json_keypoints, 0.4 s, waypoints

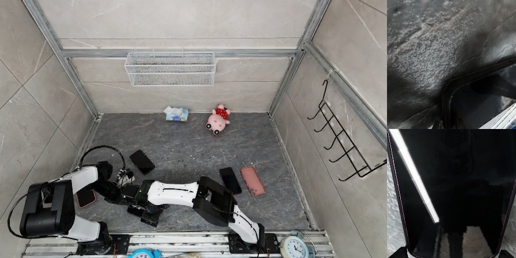R 115 99 25, 0 0 -100, 95 -32 0, 72. L 162 239 23, -18 -51 -84, -25 -80 54, 13. Camera -117 -57 888, 64 -1 -77, -1 -100 0
{"right": {"points": [115.1, 99.4, 144.9, 71.1, 114.3, 24.9, 158.6, 84.6, 24.8]}, "left": {"points": [184.0, 300.4, 123.4, 157.7, 225.8, 31.7, 166.1, 252.3, 13.7]}}

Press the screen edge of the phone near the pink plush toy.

{"right": {"points": [114.1, 98.1, 137.9, 69.7, 109.6, 17.9, 156.5, 80.1, 18.0]}, "left": {"points": [182.7, 300.4, 122.5, 157.2, 225.9, 30.4, 165.6, 252.7, 12.4]}}
